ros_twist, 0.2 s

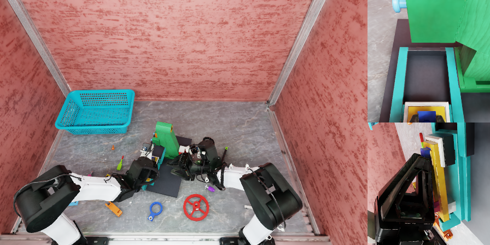R 273 -23 104, 17 91 -39, -24 -35 -91, 44. L 329 67 68, 83 -21 -51, -24 -97 1, 15. Camera -123 -66 882, 63 -1 -78, 0 -100 1

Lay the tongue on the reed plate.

right_twist: {linear: {x: 0.000, y: 0.000, z: 0.000}, angular: {x: 0.00, y: 0.00, z: 0.00}}
right_gripper: {position: 0.044}
left_twist: {linear: {x: 0.000, y: 0.000, z: 0.002}, angular: {x: 0.00, y: 0.00, z: 0.00}}
left_gripper: {position: 0.011}
